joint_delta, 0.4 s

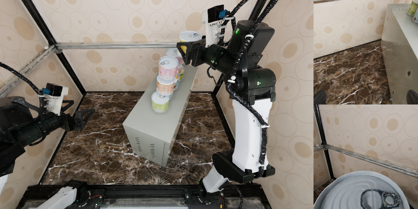R joints 10 98 149 -52 -22 -1, 379 -176 604, 84 54 -2, 54 -84 -1, 75. L joints -10 52 87 -57 14 6, 245 221 428, 84 -38 -38, -41 -91 0, 97. Camera -57 -59 799, 64 -1 -77, -2 -100 0

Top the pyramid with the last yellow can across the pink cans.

R557556558504576505483 L500500500500500500501
